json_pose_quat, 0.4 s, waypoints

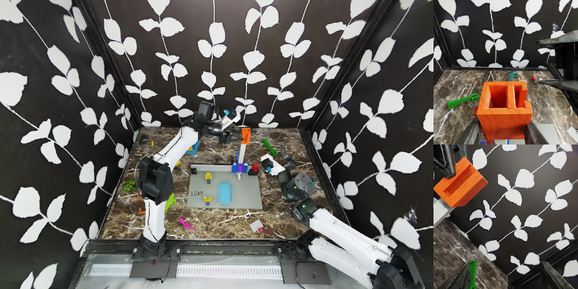R 311 -176 304, 98 20 10, 6 -67 74, 70. L 394 -44 316, -5 -96 -26, -100 3 7, 42. Camera -124 59 883, 63 0 -77, 1 -100 1
{"right": {"position": [0.311, -0.176, 0.304], "rotation": [0.231, 0.583, 0.332, 0.705], "gripper": 0.070}, "left": {"position": [0.394, -0.044, 0.316], "rotation": [0.457, 0.567, -0.555, 0.402], "gripper": 0.042}}

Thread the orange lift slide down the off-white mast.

{"right": {"rotation": [0.231, 0.583, 0.331, 0.705], "gripper": 0.069}, "left": {"position": [0.395, -0.044, 0.310], "rotation": [0.456, 0.568, -0.555, 0.402], "gripper": 0.000}}
